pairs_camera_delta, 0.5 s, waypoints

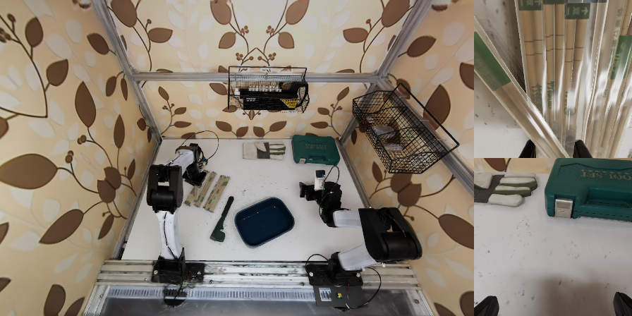R 357 124 945, -7 -42 91, 100 -6 4, 90. L -204 137 996, 0 65 76, 93 27 -24, 28. Camera 883, -1 -64 -77

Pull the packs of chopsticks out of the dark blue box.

R: position x=+0 y=+0 z=+0 | L: position x=-7 y=+0 z=+9 rotation rx=+0.6 ry=+0.0 rz=+0.2 grip=-28
